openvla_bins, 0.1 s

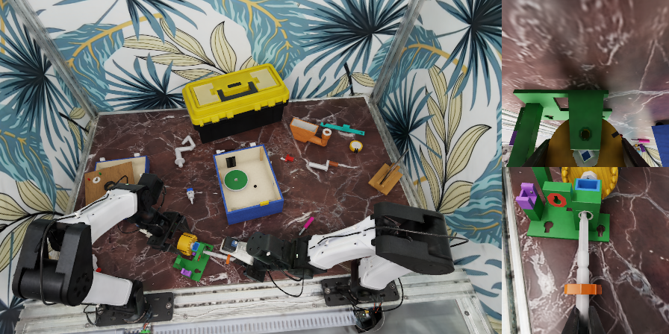R -37 265 835, -68 24 69, 25 -81 53, 10. L -195 219 853, 52 61 60, 31 -79 53, 60. Camera 882, -1 -55 -84

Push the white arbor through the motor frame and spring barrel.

128 128 128 128 128 128 0 128 129 130 128 128 128 50
